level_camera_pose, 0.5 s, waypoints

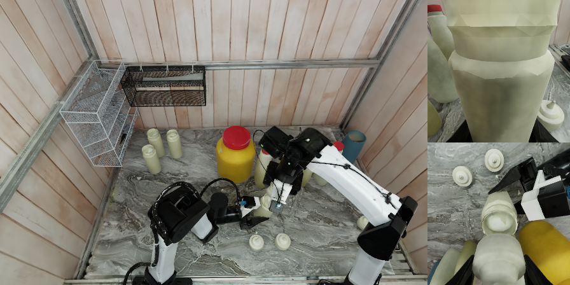R 179 667 385, -9 99 10, -93 -12 35, 54. L 154 812 377, 98 11 15, 14 10 -98, 57. Camera 911, -2 75 66, 100 3 0
R545667346491599510407488535054 L539703344598511515514510402057

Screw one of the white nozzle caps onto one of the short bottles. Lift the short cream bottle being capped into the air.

R543670343492599509407489535013 L539703344598511515514510402016
